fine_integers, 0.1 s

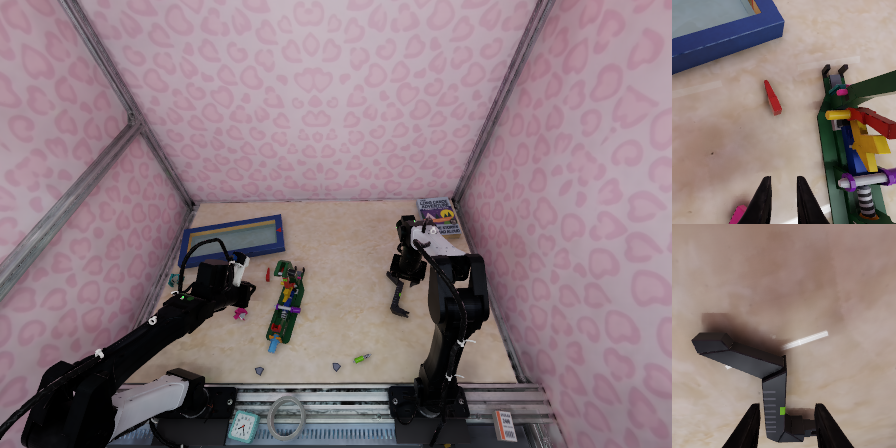R 330 -289 55, -8 -1 -100, -35 -94 4, 39. L 289 200 98, 58 -29 -76, -28 -95 14, 19. Camera -114 -80 884, 64 1 -77, 0 -100 -2
33034,-28885,5460,30657,-5516,-1208,3915,28940,20009,9834,27303,-3240,9494,1911

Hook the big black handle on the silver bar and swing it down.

32978,-28276,5445,30999,-5949,-1353,4006,28947,20006,9840,27327,-3219,9491,1830
